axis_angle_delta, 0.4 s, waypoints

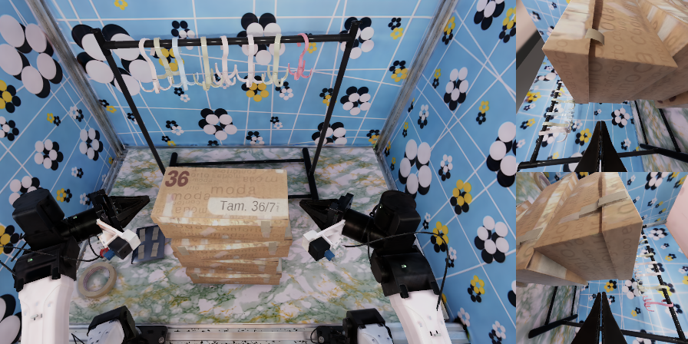R 215 -155 361, 54 83 -14, 27 -1 96, 0. L 225 215 362, 57 -82 -10, -16 1 -99, 0. Camera -118 -51 879, 64 1 -77, 0 -100 -1

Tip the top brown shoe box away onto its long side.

right position: -0.2 0.0 0.2; rotation: 0.40 0.92 0.03 0.3
left position: -0.1 -0.1 0.0; rotation: -0.51 0.86 0.00 1.9
